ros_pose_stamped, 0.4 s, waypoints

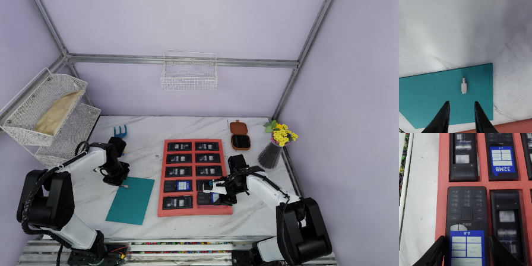R 222 -139 72, -3 55 -83, 100 6 1, 54. L 277 286 59, -1 0 -100, 97 -23 -1, 31. Camera -98 -54 862, 65 0 -76, 3 -100 3
right_pose: {position: {x: 0.2218, y: -0.1395, z: 0.0723}, orientation: {x: -0.654, y: -0.699, z: -0.201, w: 0.209}}
right_gripper: {position: 0.0542}
left_pose: {position: {x: 0.2772, y: 0.2859, z: 0.0594}, orientation: {x: -0.785, y: -0.619, z: 0.001, w: 0.004}}
left_gripper: {position: 0.0312}

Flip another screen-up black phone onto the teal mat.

right_pose: {position: {x: 0.2197, y: -0.1378, z: 0.0744}, orientation: {x: -0.653, y: -0.696, z: -0.203, w: 0.218}}
right_gripper: {position: 0.0396}
left_pose: {position: {x: 0.2772, y: 0.2859, z: 0.0595}, orientation: {x: -0.786, y: -0.619, z: 0.001, w: 0.003}}
left_gripper: {position: 0.0318}
